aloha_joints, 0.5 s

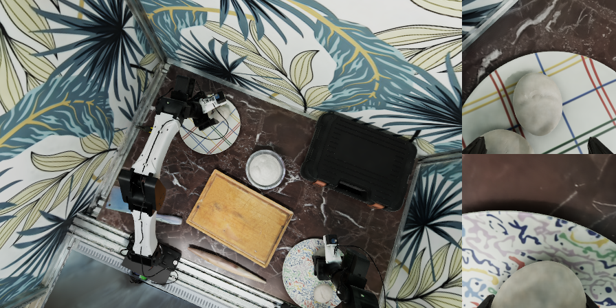R joints 5 81 41 -41 -2 -20, 240 -275 25, 13 6 -99, 42 -91 0, 59. L joints 10 140 124 -51 27 49, 564 325 75, 40 -40 -82, -71 -70 -1, 82. Camera 331 141 909, 14 6 -99, 42 -91 0
[0.170, 2.435, 2.164, -0.898, 0.475, 0.854, 0.90, 0.084, 1.418, 0.710, -0.713, -0.029, -0.347, 0.65]

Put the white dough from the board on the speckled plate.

[0.170, 2.435, 2.164, -0.898, 0.475, 0.854, 0.91, 0.079, 1.413, 0.694, -0.690, -0.040, -0.352, 0.53]
